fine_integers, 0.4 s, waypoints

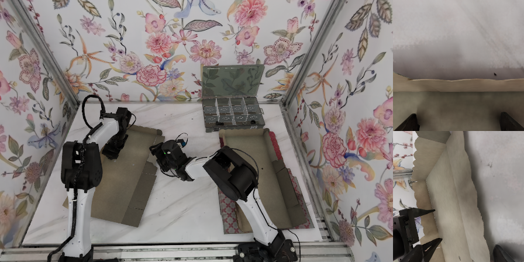R 431 82 39, 62 60 -51, -36 -35 -86, 69. L 484 274 17, 11 36 -93, 95 -30 -1, 80. Camera -108 -28 900, 60 -8 -79, -11 -99 2
43109,8159,3931,-19683,8374,-4845,6941,48438,27406,1680,-23188,-16921,-4498,7968

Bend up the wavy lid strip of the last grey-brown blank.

43779,8846,3642,-19677,8363,-4823,6976,48465,27521,885,-23237,-17000,-4399,8030
